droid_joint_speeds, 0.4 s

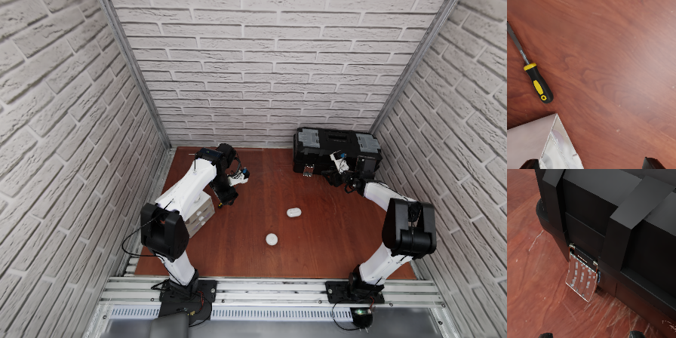R joints -8 98 61 0 -36 -24, 468 -275 138, 71 48 -52, 55 -83 -2, 43. L joints -20 98 93 -80 4 35, 305 181 170, 5 -10 -99, -83 -56 2, 61. Camera -121 81 877, 63 -1 -78, 0 -100 2

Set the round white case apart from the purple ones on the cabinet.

[0.00, 0.00, 0.00, 0.00, 0.00, 0.00, 0.50, -0.36, 0.05, -0.07, 0.14, -0.04, -0.39, 0.31]
